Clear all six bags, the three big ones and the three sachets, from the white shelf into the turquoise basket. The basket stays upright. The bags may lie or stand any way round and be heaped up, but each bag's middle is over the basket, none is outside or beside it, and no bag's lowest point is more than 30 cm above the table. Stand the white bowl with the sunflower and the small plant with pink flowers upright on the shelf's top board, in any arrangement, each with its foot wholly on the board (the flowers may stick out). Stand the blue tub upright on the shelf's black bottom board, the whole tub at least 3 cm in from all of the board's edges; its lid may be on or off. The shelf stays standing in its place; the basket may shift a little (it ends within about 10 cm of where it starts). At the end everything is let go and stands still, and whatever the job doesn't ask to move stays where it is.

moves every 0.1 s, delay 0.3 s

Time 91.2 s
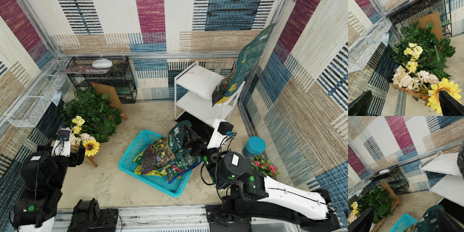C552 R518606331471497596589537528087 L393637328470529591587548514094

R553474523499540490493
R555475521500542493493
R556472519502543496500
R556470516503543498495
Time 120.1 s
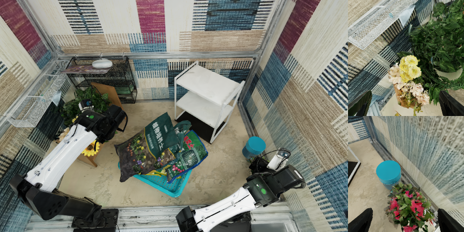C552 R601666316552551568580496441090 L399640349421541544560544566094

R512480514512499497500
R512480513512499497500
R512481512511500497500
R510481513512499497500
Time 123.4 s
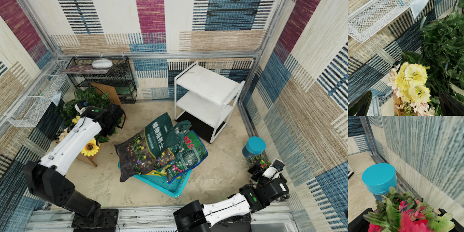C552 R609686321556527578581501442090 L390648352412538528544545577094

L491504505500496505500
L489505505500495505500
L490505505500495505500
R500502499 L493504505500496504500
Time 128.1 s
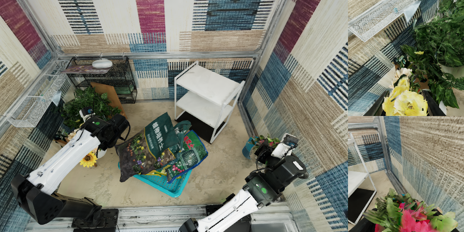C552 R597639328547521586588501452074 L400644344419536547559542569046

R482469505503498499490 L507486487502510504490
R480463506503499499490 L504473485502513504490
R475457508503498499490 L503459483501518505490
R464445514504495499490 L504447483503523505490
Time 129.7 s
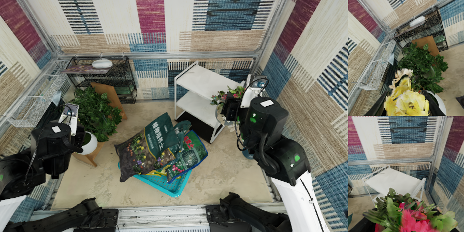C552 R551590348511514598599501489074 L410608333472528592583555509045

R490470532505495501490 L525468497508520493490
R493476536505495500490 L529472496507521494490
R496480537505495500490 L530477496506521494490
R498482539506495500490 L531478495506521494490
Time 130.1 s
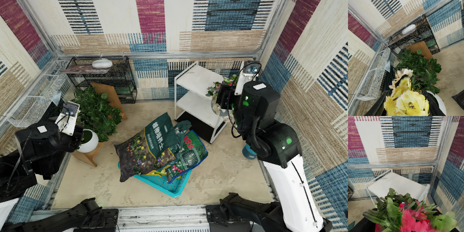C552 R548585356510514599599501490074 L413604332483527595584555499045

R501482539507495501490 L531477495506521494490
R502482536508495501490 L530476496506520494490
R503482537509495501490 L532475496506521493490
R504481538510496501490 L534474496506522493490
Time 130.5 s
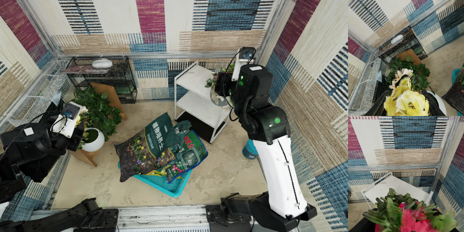C552 R550586369509517598600500491074 L420602330501528596582555483045

R504480536510496501490 L533475495506521493490
R505479538510497500490 L534473494506522492490
R506479539510497500490 L534472494506523492490
R506479536510497500490 L532471494506521492490
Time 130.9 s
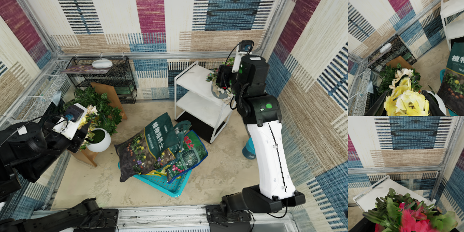C552 R553588382508517598600500491074 L428601329519531593577554467045

R507487535508498500490 L536469493507524492490
R507494533505498500490 L541468491507527492490
R506501528502498500490 L544466489507530491490
R506506523500498500490 L546464486507532491490
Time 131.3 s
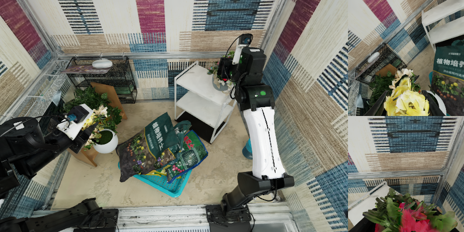C552 R556590394507516598600501492074 L435599328535534588570552452045

R504508516499498500490 L548463481507533490490
R503508513499498500490 L549463476507533489490
R501508510499499500490 L549464470507533489490
R499509510498499500490 L548464465507533488490
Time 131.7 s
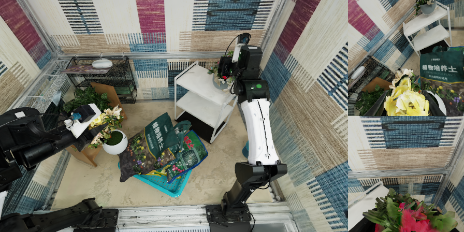C552 R559596402507521598600501493074 L446597326555536575557549434045

R499507508 L535465471508525488490
R499504507 L532466471507523487490
R500500505 L533466469506523487490
R500500505 L531465472506520487490
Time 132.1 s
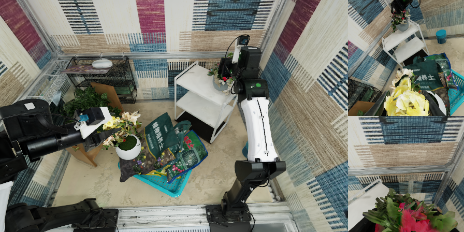C552 R560599404506524597600501494074 L459595319574537556538545419045

R499500505 L534465468506521486490
R499500505 L533466467505521485490
R499501504 L530465469504519484490
R500501503 L529462473504518483490
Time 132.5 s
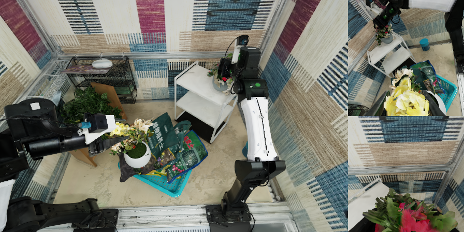C552 R560599405505524597600501494074 L468594310585537539522543412045

L527460476504516483490
L525458476504515482490
L521459478504513482490
L517460481504512482490
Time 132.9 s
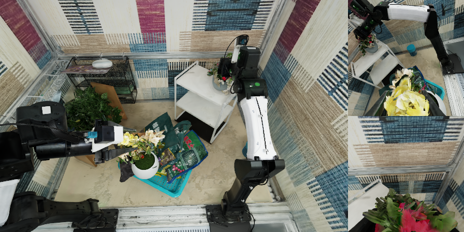C552 R560599405505523597600501494074 L475594304589537526510540409045

L512461486505509482490
L512461487505508482490
L512461487505508483490
L513463486504509484490
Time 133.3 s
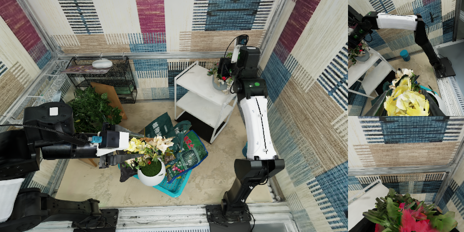C552 R560599405505523597600501494074 L479593300592536518503538408045

L513464487504509484490
L513464486503509484490
L511463486504508483490
L509463488504507483490
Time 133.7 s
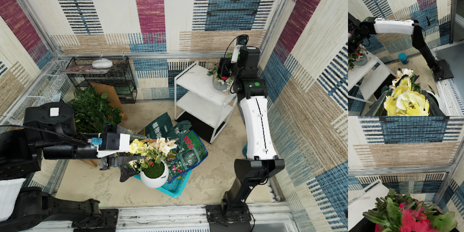C552 R560599405505523597600501494074 L481592298593534515500538408045

L507463491504506483490
L506464493504505484490
L506466493504505485490
L506466492504505485490
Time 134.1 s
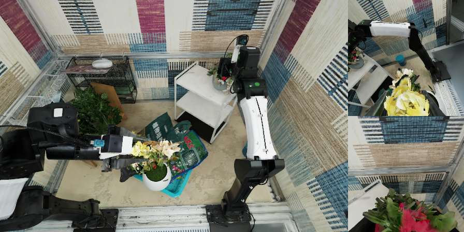C552 R560599405505523597600501494074 L482591296593533512498538407045

L505467494504504485490
L504469496504503486490
L503473498504502488490
L501479500504500491490
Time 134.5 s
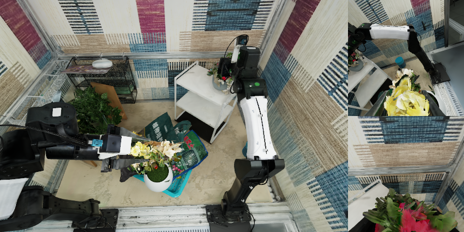C552 R560599406505523597600501494074 L483590295595530509497538407045

L500484500503500493490
L499488501503499495490
L499493501502499497490
L499497501
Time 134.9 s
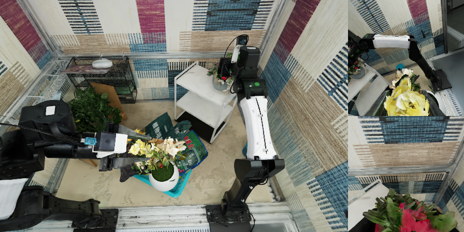C552 R560599406505523597600501494074 L484585295597523508498540408045

L500501502
L501503502
L501503502
L501503502
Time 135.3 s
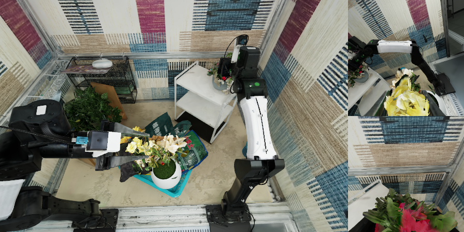C552 R560599406505523597600501494074 L484582294598519508499541409045

L501503502
L501503502
L501503501
L501503501
L501503501
L501503501
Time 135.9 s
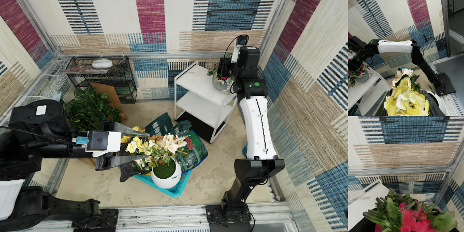C552 R560599406505523597600501494074 L484582295598519509500541409045

R500500499500500500520 L501503500
R500499499500500500520 L501503500
R499493495503500499518 L501503501
R500484491507500499500 L500502500
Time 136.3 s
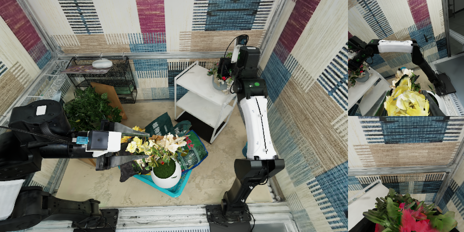C552 R560599406505523597600501494075 L484582295598519509500541409045

R499469478514500498500 L501502500
R498446462522499498500 L501502500
R497438448524497497500
R498440456521497497500
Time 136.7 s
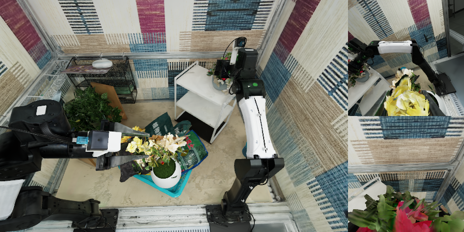C552 R559604407505525597600501495092 L484582295598520509500541409045

R498450456517496497500
R496463458513494496500
R497479466508495496500
R495478461508493496500
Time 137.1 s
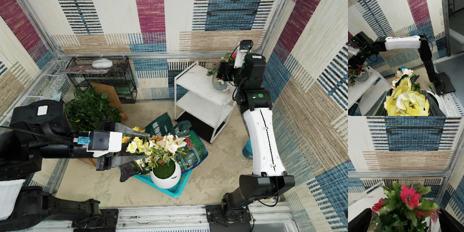C552 R559591394503509600600500497092 L484583295598520509500541409045

R491474455509491496500
R490475448509490495500
R490475456509492496500
R486477456509489496500
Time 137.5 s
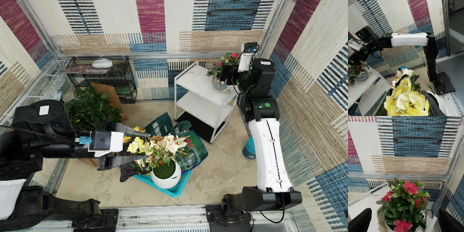C552 R558590383496505600600496504092 L484583295597520509500541409045

R481484459507487495500
R477488456506484495500
R472486453507482495500
R469486451507481495500
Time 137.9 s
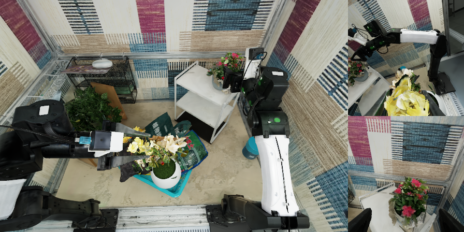C552 R555586373487500599599493513092 L484583295597520509500541409045

R470489456505482495500
R469492458504481495500
R468495459503480495500
R469497460503481495500
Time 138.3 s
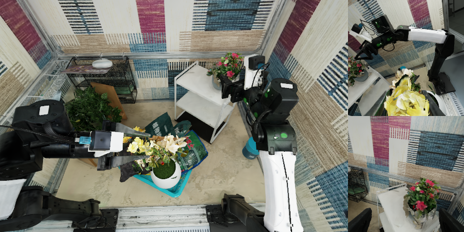C552 R548583360471494596595487528092 L484583295597520509500541409045

R468496457504481495500
R467496455504480495500
R470496458504482495500
R470496458503481495500
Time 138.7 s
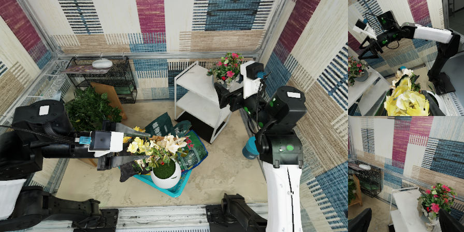C552 R540581351454493589588482544092 L484583295598520509500541409045

R470497457503481495500
R473496459503482496500
R473493455504482496500
R473491452506482496500
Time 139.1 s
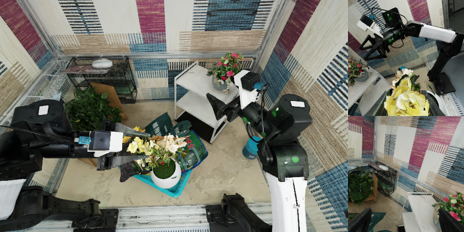C552 R529581339436493576575477561092 L484583295598520509500541409045

R476490454506484496500
R479492454506484495500
R480492455506483495500
R485494462505487495500
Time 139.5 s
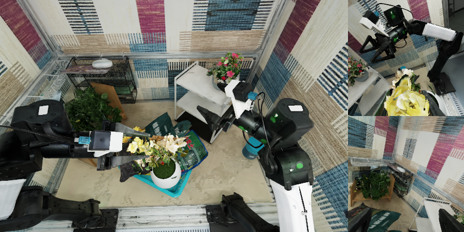C552 R520581329422493563562473574092 L484583295598520509500541409045

R485497463504486494500
R484499463505485493500
R489500473504489494500
R490502474504488493500
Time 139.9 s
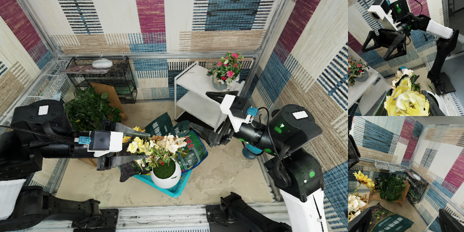C552 R513578315411494546545465582092 L484583295598520509500541409045

R491502475504489493500
R492500474504489494500
R493501475504489495496
R497501479504492495500
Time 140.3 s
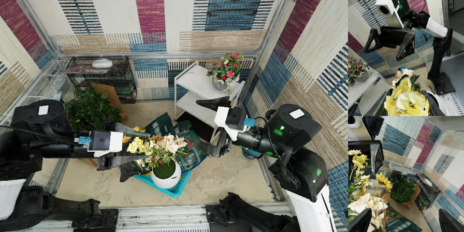C552 R508578307405498530529460587092 L484583295598520509500541409045

R497500480504492496500
R498499482504493496500
R500499486503495497500
R503498490502497498500
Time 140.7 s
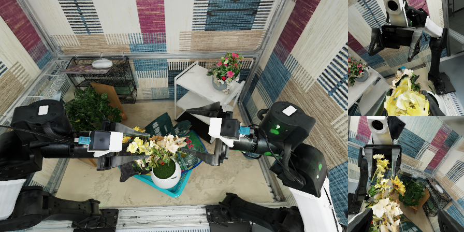C552 R504579300401502516514456589089 L484583295598520509500541409045

R504498490502498498500
R503498488502497498500
R502497486502496498500
R502498487502496498500
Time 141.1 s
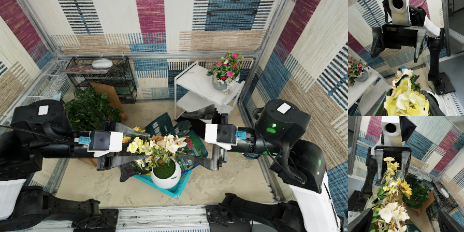C552 R502580299401505513509454588089 L484583295598520509500541409045

R503498491502498499500
R505498493
R506498495
R507497495
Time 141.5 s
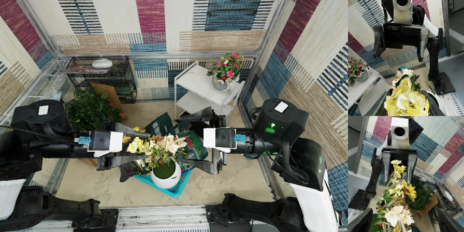C552 R501580296400507507503453588089 L484583295598520509500541409045

R507497495
R507497495
R506496495
R505497497
